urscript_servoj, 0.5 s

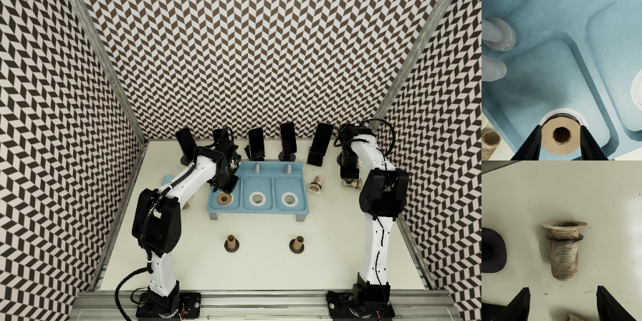R joints -4 134 122 -76 17 99, 461 -380 81, 1 -29 -96, -97 22 -8, 61. L joints -25 108 91 -59 2 4, 373 127 122, 20 -14 -97, -49 -87 3, 36. Camera -117 67 892, 63 1 -78, 0 -100 -1
servoj([-0.0707, 2.3355, 2.1290, -1.3194, 0.2905, 1.7281]) # right
rq_move(90) # right
servoj([-0.4340, 1.8838, 1.5897, -1.0299, 0.0338, 0.0666]) # left
rq_move(157) # left

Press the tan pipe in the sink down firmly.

rq_move(88) # right
servoj([-0.4429, 1.9364, 1.5837, -1.1504, -0.0023, 0.0701]) # left
rq_move(158) # left
